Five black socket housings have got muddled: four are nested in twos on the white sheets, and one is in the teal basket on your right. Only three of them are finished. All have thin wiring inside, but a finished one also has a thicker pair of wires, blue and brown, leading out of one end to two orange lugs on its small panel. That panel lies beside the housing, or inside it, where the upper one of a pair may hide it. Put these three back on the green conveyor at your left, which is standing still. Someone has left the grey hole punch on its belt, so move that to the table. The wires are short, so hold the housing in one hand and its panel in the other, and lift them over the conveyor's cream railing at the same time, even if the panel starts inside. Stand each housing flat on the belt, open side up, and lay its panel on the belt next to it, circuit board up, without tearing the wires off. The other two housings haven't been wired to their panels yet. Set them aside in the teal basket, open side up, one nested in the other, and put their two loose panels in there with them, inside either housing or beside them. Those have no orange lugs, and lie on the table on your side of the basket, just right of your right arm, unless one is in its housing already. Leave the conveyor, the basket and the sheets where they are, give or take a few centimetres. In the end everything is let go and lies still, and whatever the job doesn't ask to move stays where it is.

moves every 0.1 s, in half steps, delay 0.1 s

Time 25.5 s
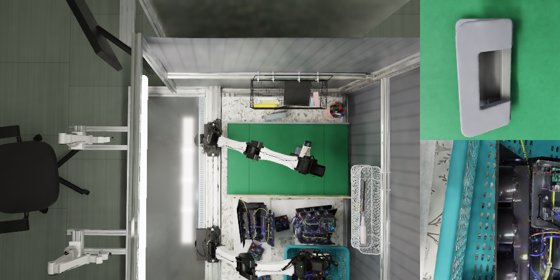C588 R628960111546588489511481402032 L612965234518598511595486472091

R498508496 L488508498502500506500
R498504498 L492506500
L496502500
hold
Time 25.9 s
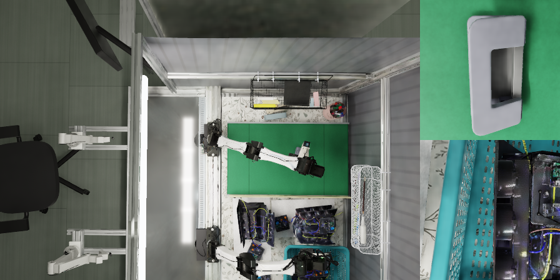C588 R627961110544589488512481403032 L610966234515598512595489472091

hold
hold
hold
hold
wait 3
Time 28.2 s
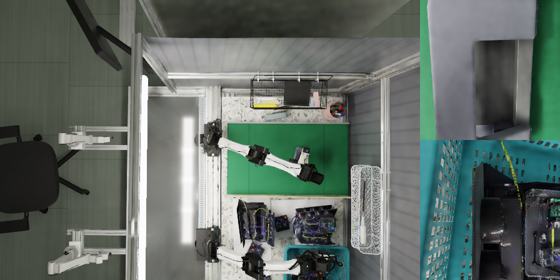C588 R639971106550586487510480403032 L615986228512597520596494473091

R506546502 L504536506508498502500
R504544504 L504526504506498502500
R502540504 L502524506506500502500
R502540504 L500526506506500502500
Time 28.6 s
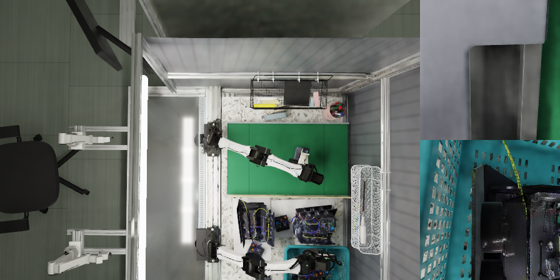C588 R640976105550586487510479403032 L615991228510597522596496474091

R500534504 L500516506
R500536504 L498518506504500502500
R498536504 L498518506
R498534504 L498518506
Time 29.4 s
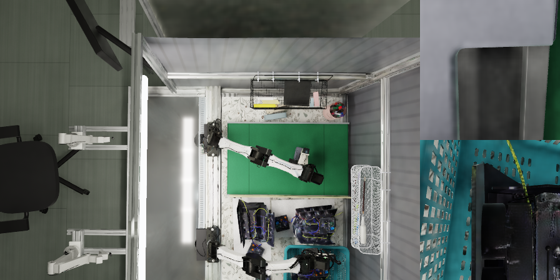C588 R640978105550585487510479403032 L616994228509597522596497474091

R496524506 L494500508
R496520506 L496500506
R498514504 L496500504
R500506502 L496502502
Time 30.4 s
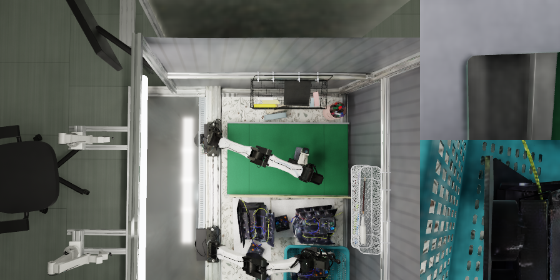C588 R640981106549586488511481403022 L615995229508597525596499474082

R500500500500500500468 L500500500498500500460
R500500500500500500488 L502498500498500498460
L502496500498500498460
L502496500498500500460
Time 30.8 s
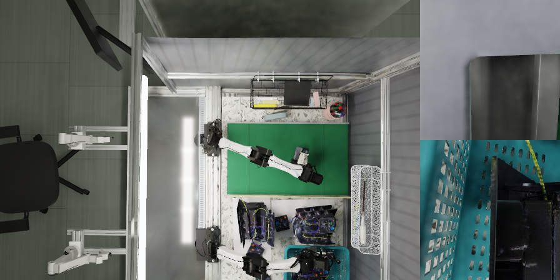C588 R640981106550586489512481402003 L615995229508597525597499474059

L502496500498500500460
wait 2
R502482498 L502486498498500498490
R506466498 L502476498498500496490
R508432498 L504454498496500492490
R508400498 L504434498496500488490
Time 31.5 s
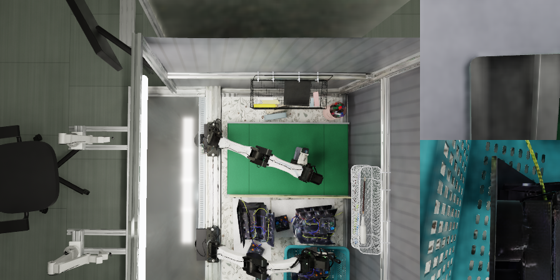C588 R640981106548587489512482402003 L615995229508597525597499474059

R504376500 L504416498494500484490
R500356498498502490498 L504398498494500480490
R498364496496502486498 L506396500494500480490
R494384494496502488498 L502406502496500482490
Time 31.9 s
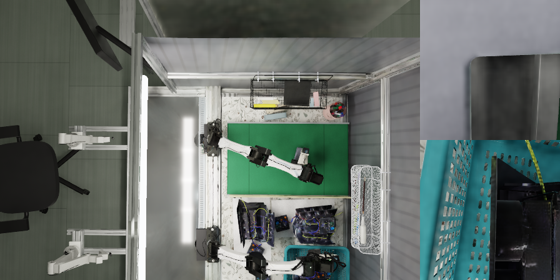C588 R640967106546588491513484402003 L615987228513597522596493474059

R494420494496502492498 L500434504498500488490
R496440494496502492498 L502450502500500490490
R502452494496502490498 L502454502500500490490
R506452494496502488498 L504454502500500490490
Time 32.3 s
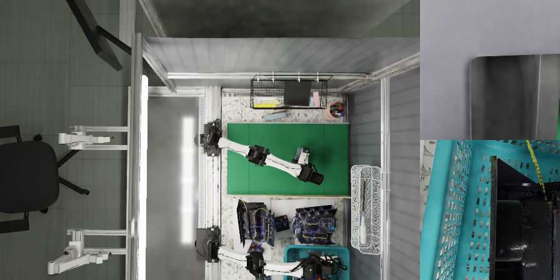C588 R638964107544590492513485402003 L615985229513597522596493474059

R512448494494502484498 L506454502498500488490
R514446492494502484498 L506454502498500488490
R514446492494502482498 L506458500498500490490
R514448494494502484498 L506470502500500492490
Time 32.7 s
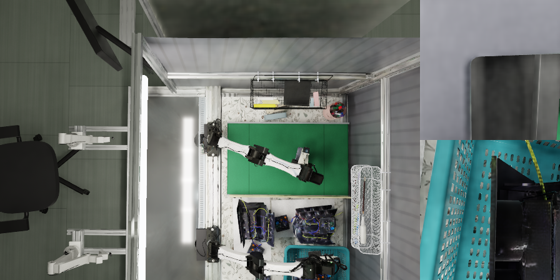C588 R639963107545589492513484402003 L615980229516596521596489474059

R508460494496502488498 L504488502
R504464496496502490498
R502470498498502492498
R500474500498500494498
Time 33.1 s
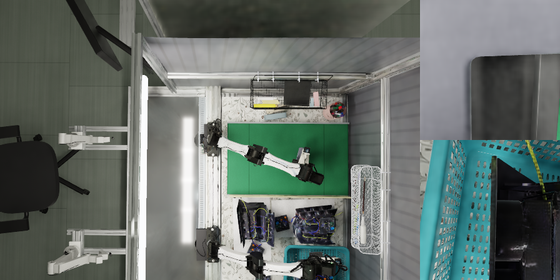C588 R640961106547588490512482402003 L615979229517596521596489474059

R500476500500500494498
R502480500
R502486500
R502496502
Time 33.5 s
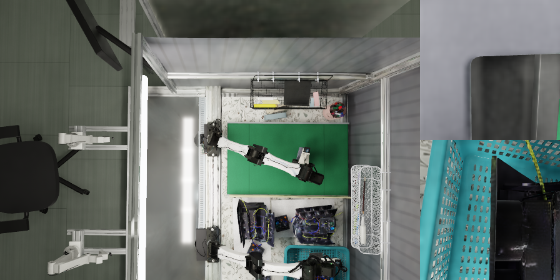C588 R640958105549586489511482402003 L615979229517596521596489474059

hold
R502504500
R500504500
L500504498
R500504502 L500504498
R500504502 L500504498
R500504502 L500504498
R500504500 L500506500
R500504500 L500506500
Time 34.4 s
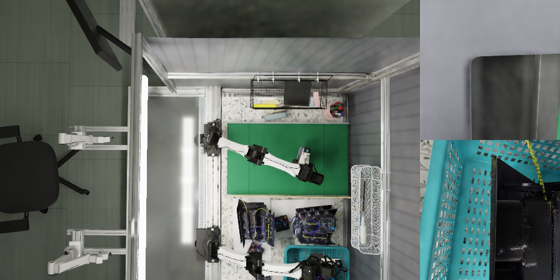C588 R640958105550586489511481402003 L615979229518596521596488474059

R500504500 L500506500
R490492504500496500498 L480484500500506500490
R480480506500492500498 L460462501502514500490
R478476506500490500498 L456452501502516498490
R474466506500488500498 L456426499498518490490
R470466511500484500498 L452420501498520488490
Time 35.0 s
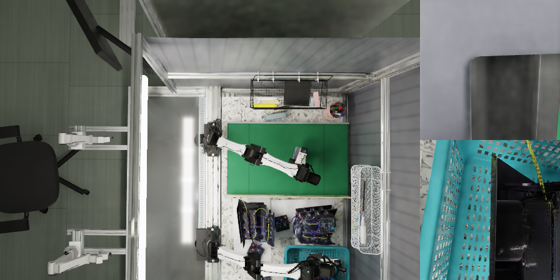C588 R638952106552585490513481403003 L607974229517596522594491467059

R462472511500482504498 L440428507500524490490
R466488509500484506498 L458448505500518492490
R468488507500484506498 L454458507500520492490
R464490507500484506498 L448466511500520492490
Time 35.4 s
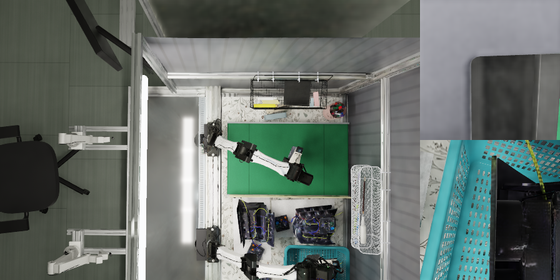C588 R634947107554584493518480404003 L597966230521596520590489458059

R460488507500484508498 L430466515502524494490
R466490507500486506498 L450464509500518492490
R466486507500486504498 L454466509500518490490
R462488509500484506498 L446480515500520490490
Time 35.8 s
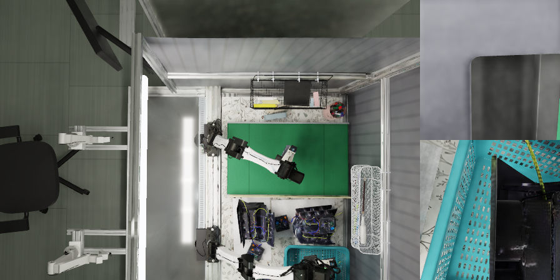C588 R629943108554584495523479405003 L587961233524595519586489450059

R460486509500482506498 L426490521502522494490
R468492507500484506498 L446486515502518494490
R466494507500484506498 L454486515500518490490
R462496509500484506498 L450500519500520492490
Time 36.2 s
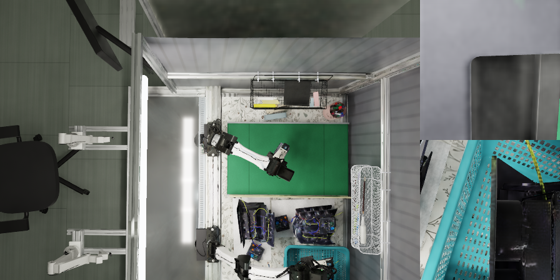C588 R626938109555583497527478406003 L577959236526595518582488443059

R456494511500482506498 L429512531502522494490
R464498509502484506498 L448504521502518494490
R464494511502484504498 L458506523500518492490
R464494511502482504498 L461516529500518492490
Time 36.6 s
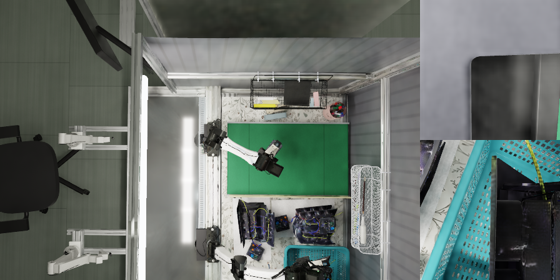C588 R620935110555583499532478408003 L566960240528594517576489436059

R458496515500480506498 L445532541502520496490
R468498513500482504498 L459522531502516496490
R466500515502482504498 L469522535500516494490
R462502517502480506498 L473532539500516494490
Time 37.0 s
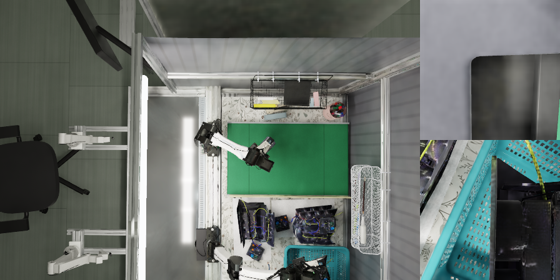C588 R615931111556583502538476410003 L556963246530594517570490429059

R458500521502478506498 L459544551500516496490
R468502517502482506498 L471532535500514498490
R464502519502480504498 L479532532498514496490
R462504521502478504498 L481540534498516498490
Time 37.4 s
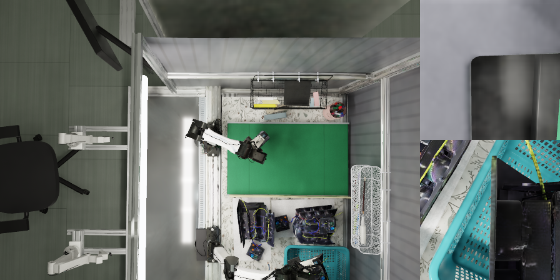C588 R608928113556583505544476414003 L548969256531593518566493425059

R454506525502476506498 L469552549498516500490
R466506523502478504498 L479538532496514498490
R466504525502476504498 L485536530496516496490
R463508529502474506498 L489540534498516496490
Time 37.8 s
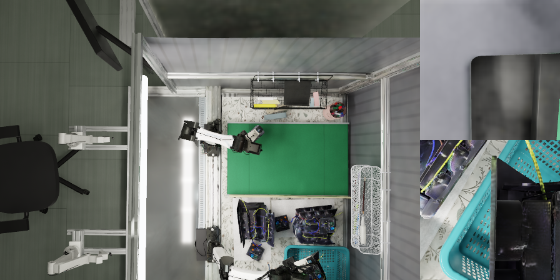C588 R602925115556582509551474418003 L541976265529594519564495423059

R455510533502472506498 L481548548498514498490
R463512529504476506498 L489536534498514498490
R461512531504474506498 L493530536498516496490
R463510535504472506498 L495530542498516492490
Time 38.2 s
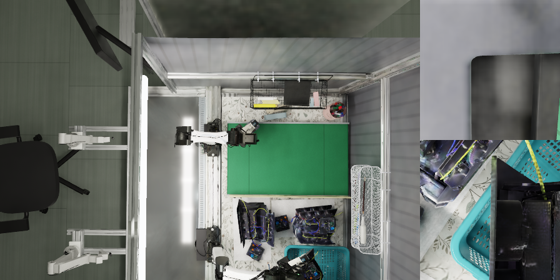C588 R595923117556582512557473422003 L535981274527594520563498423059

R457514539504470506498 L489534554500512492490
R453514541504468506498 L487528558502514492490
R451514545506466506498 L491518560504516490490
R459514543506468506498 L499512556504516490490
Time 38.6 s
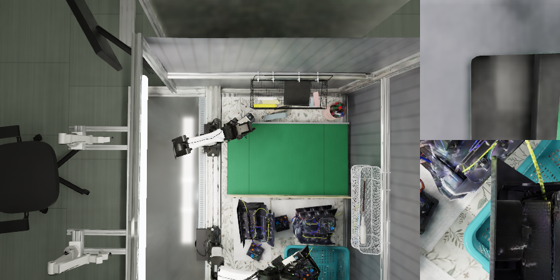C588 R588922120554582517564473428003 L529985284525594523566501425059

R461516545506466506498 L495510556508518488490
R459518549506466506498 L491508558510520488490
R459520549506466508498 L491506556510518488490
R451518553508462506498 L487502556514520488490
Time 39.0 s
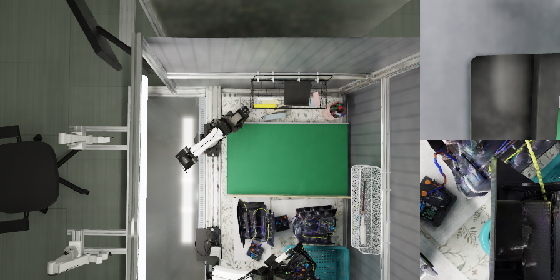C588 R580922124552582523571472436003 L522987294522594527568505427059

R443516557508458506498 L483500558516524488490
R443516557508460506498 L483500556516522490490
R437514563510456506498 L489498550516528490490
R431514567510452506498 L497498546516534492490
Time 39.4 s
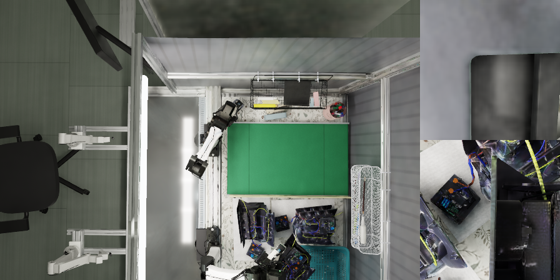C588 R571921130550581530580471447003 L513987302520593530566510426059

R435518563510454508498 L501496542516534490490
R429518567510452508498 L515494538512536490490
R427518567512450508498 L529490533510540490490
R433518563512452508498 L537486531508538490490
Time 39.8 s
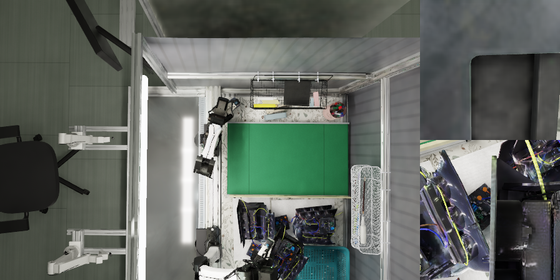C588 R557920138543581540589470465003 L510990305520595526554511417059

R429516563512452508498 L553482527506538488490
R425516565512450508498 L566482523502540488490
R435516561512454510498 L568484517500536486490
R431518557512454512498 L574494509496538488490
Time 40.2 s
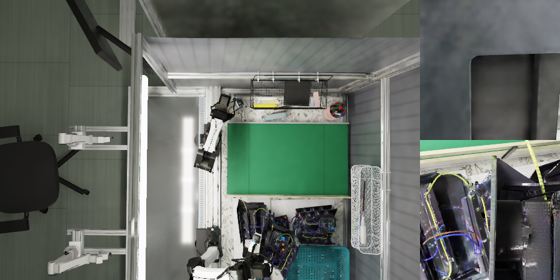C588 R547920143537580547593468480003 L514989306520596519541509409059

R427520557512452512498 L576502503492538490490
R437522551512458514498 L570500503496532490490
R435526547510458518498 L568516503496528490490
R443530543508462520498 L564526503496526490490
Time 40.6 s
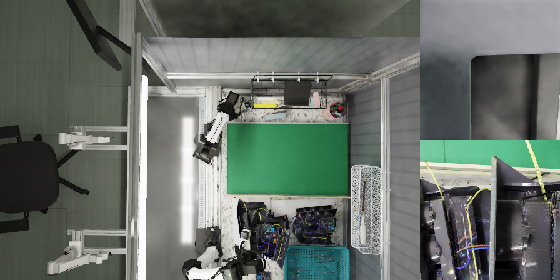C588 R537921147530580553595468495003 L520991304519598509524504403059

R451532539508466520498 L558528503496522490490
R465534535506474522498 L544530507500514488490
R479530528506482522498 L534526511504508486490
R488528526504484522498 L528528509504504486490
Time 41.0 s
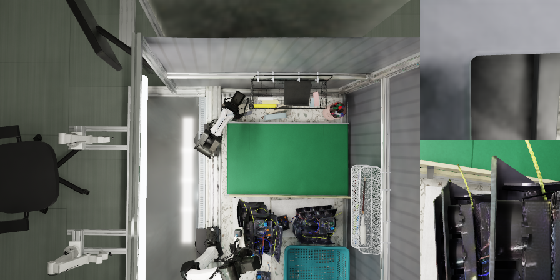C588 R531925149522581554596471505003 L525996305518598506516503401059

R492528524504488522498 L522532500500504488490
R494526524504488520498 L520524498500504488490
R494528524504488520498 L520520498500504486490
R496528522502490520498 L520520498500504486490
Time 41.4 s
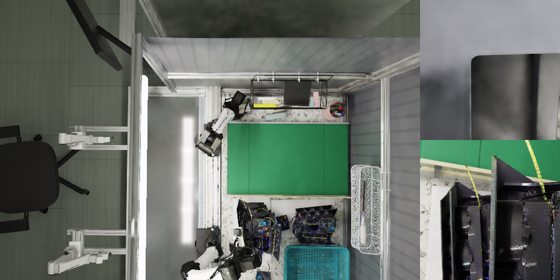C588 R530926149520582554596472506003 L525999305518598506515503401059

R496528520502490520498 L520524494498504486490
R498524520502492520498 L518522494496502488490
R498526520502492520498 L518518494498502488490
R498526520502492522498 L518518494498502488490
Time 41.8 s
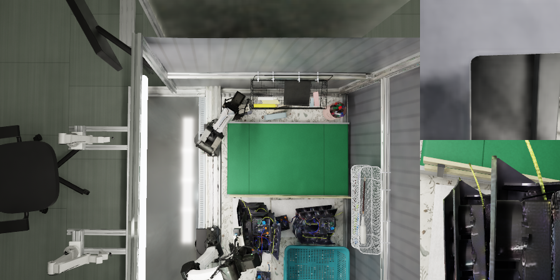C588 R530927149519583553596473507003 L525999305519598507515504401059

R498526520502492522498 L516518492496502488490
R498524520504492520498 L514516490496502488490
R496524520504492520498 L514514490496502490490
R496522520504492520498 L512514488494502490490
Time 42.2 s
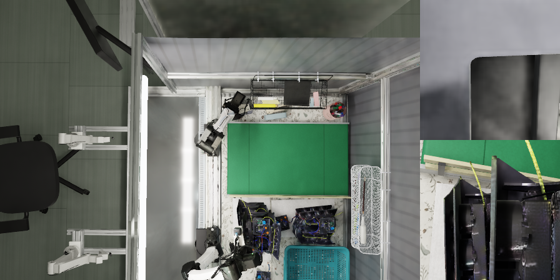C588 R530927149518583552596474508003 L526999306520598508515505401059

R496520520504492518498 L512514488494502490490
R494516518506492516498 L512514488494502490490
R492508516506494512498 L510512488494502492490
R492498512506494506498 L506508488494502494490
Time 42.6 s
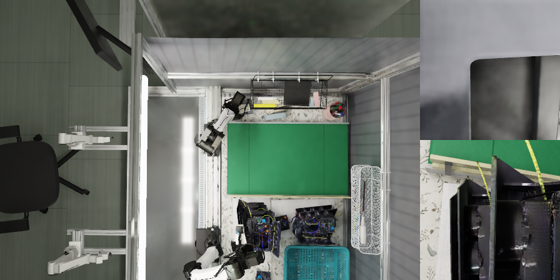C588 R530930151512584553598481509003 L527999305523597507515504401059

R494496508506496504498 L502504490
R496496504 L502504490
R496498500 L504504488
L502504490
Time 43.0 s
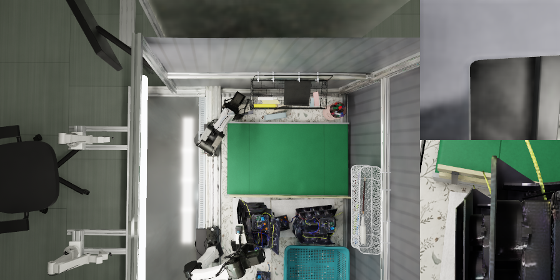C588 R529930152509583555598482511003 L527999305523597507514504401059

L502504490
L502504490
L502504490
L502504490
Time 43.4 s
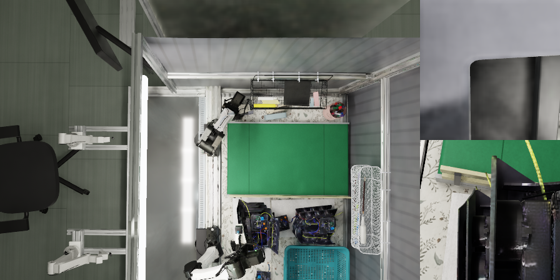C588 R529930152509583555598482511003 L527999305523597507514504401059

L502504490
L502504490
R504518502498502500498 L502504490
R504534504496502502498 L502504490
R506538504 L502504490
R508534502496502502498 L502504490
R510526502 L502504490
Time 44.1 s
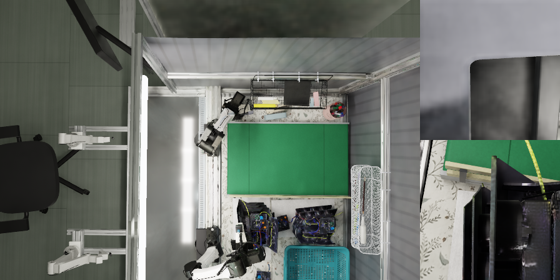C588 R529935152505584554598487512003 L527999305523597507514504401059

R510524504496502496498 L502504490
R508522502496502496498 L502504490
R508520502496504496498 L502504490
R508516498496504496498 L502504490
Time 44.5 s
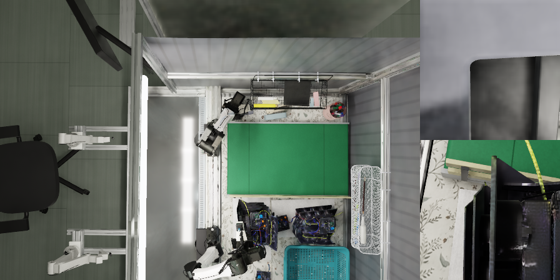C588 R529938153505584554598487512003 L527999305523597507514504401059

R506516498496504496498 L502504490
R508518500496504498498 L502504490
R508518500496504498521 L502504490496500498533
R508516500494504500521 L502504490496500498533
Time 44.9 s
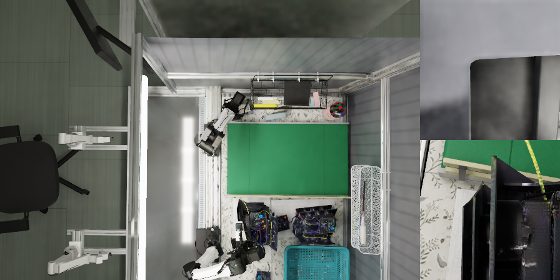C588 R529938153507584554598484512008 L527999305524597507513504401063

R504514498494504504515 L502500490496500498528
R492518492490504510500 L498492496
R488520488490504514500 L496494494
R488520488490504514500 L496494494
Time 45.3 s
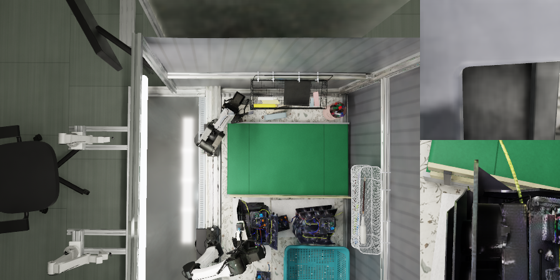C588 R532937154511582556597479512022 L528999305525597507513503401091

R488520488488506514500 L496494494
R486520490490504514500 L496494494
R488520488490506514500 L496494494
R488520488490506512500 L498494494
R490518488490506510500 L498494494
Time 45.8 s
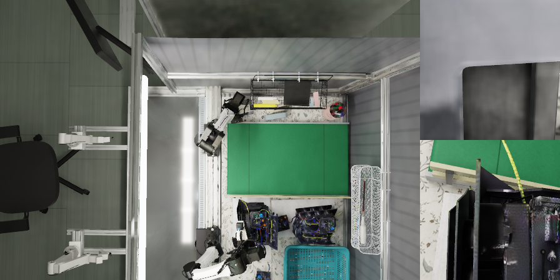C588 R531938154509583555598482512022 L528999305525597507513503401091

R492514490492504508500 L496494494
R494510492494502506500 L496496496
R496508496 L496498498
R498504498
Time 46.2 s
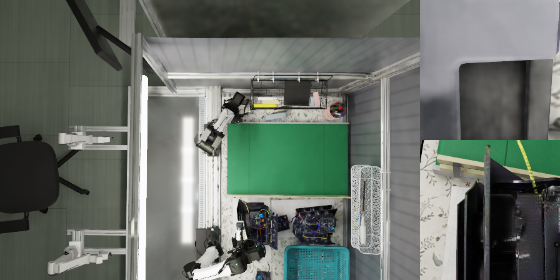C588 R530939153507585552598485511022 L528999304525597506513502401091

hold
hold
hold
R500486500504500496500 L498486502
R498470500508500494500 L500472504
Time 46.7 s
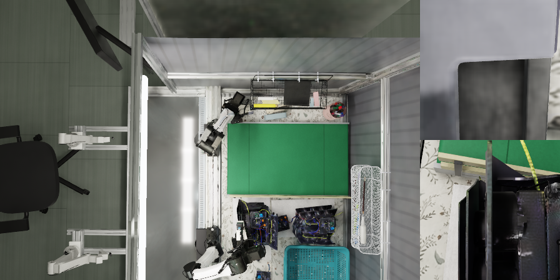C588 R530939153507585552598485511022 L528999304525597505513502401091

R494436498516500488500 L500440502
R490404496522500480500 L504414504
R490404498522504482506 L506408486500508492491
R486422498518506488506 L507418466494514488491
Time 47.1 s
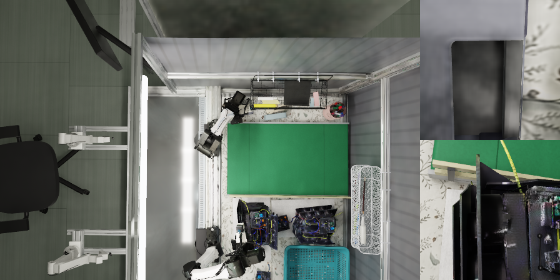C588 R530929152515581556597478507025 L527992303525597503514499401087

R488442500516510496500 L503434442488518486495
R494460500512510500500 L503458454492516490500
R498468502510512502506 L507460450492520484490
R500470502508516504506 L511462444492524480490
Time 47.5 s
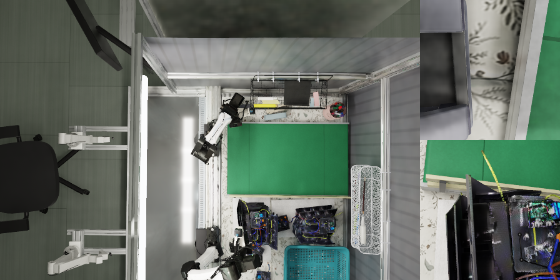C588 R529924151518579558597477502030 L526984293528596492508490401078

R504470500508518506500 L513458440492526476494
R508474500506522506506 L513456432490528474489
R512478498506524508506 L513458428487528472489
R512482498504524506500 L513462430487528472495
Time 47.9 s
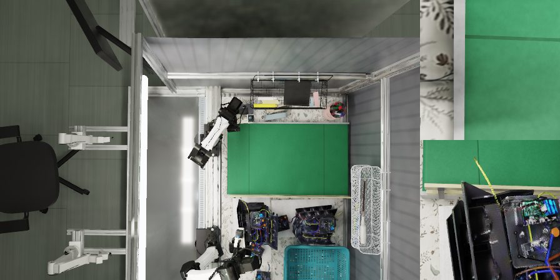C588 R530921151521578559598480492038 L526978281536591480496480402063

R516482498504526508507 L513460430489530472490
R518484498502528508507 L513458426489532472490
R520484500502528508500 L511458428489530472494
R520486500502532510500 L511452430492532476491
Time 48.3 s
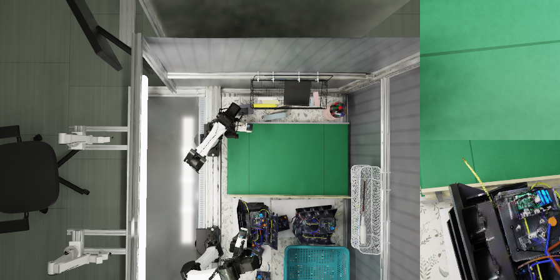C588 R531920151522579557597487480045 L526972268542585468480474406053

R522486500502536510500 L511446432496536476492
R522484500502534508500 L513448444498534478500
R524484502502536508507 L513442448502534480495
R526484504502540508507 L515438448506536484495
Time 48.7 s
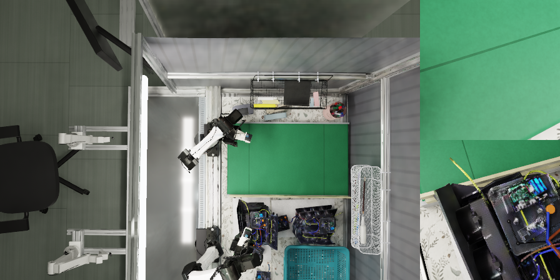C588 R533920151524582552594494466048 L526966256540580455460471413043

R522484504502534506500 L515446462508530484500
R524484504504534504500 L521442466510524484500
R526484504504536504500 L527440465512522484500
R524484504504532500500 L529442467514524484500
